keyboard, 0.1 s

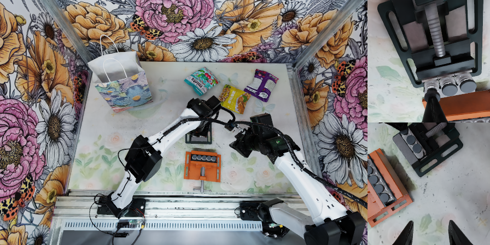R 222 779 207, -37 89 27, 61 1 79, 42. L 61 833 261, -1 100 -1, 96 0 -29, 0. Camera 912, 1 94 35, 100 -1 0

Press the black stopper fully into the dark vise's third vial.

L> f7
